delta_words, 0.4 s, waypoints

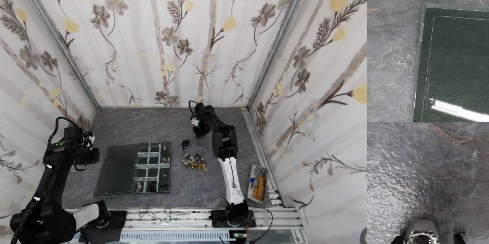R 111 869 605, -2 100 3, 86 0 51, 41. L -441 725 366, -5 95 32, 99 0 17, 20. Camera 887, 0 77 64, 100 0 0

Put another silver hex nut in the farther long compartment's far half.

R left 4 down 3 away 3 tipaway 1 open 1 L right 0 close 1
